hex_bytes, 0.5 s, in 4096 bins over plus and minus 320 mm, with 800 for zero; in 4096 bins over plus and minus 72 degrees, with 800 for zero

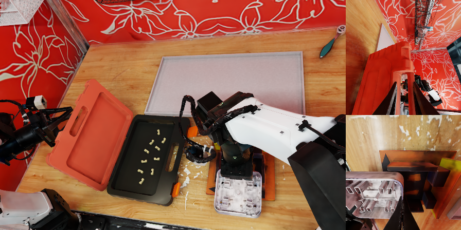R -3 644 280, -2 100 0, 19 0 98, 2. L -423 510 433, 83 13 54, 19 -98 -5, 32. Camera 705, -21 79 58, 97 26 0

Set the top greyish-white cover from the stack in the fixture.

80C8C882B7FE7F67EFFFF802800801800800800A79
